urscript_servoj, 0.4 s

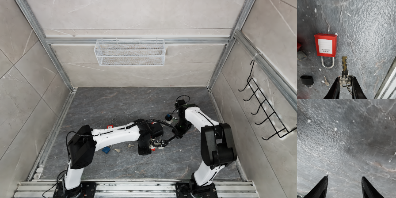R joints 10 97 65 -58 0 -36, 289 -256 73, -1 -1 -100, 72 -69 0, 52. L joints -62 117 93 -65 0 23, 185 -44 77, 0 -1 -100, -100 -9 0, 21. Camera -120 -65 880, 65 0 -76, 0 -100 0
servoj([0.1717, 1.6918, 1.1380, -1.0197, 0.0060, -0.6300]) # right
rq_move(117) # right
servoj([-1.0820, 2.0476, 1.6313, -1.1352, 0.0041, 0.4032]) # left
rq_move(198) # left

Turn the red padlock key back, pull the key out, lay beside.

servoj([0.1656, 1.6964, 1.1378, -1.0074, -0.0011, -0.6279]) # right
rq_move(114) # right
servoj([-1.1780, 2.0999, 1.6014, -1.0601, 0.0005, 0.3869]) # left
rq_move(213) # left
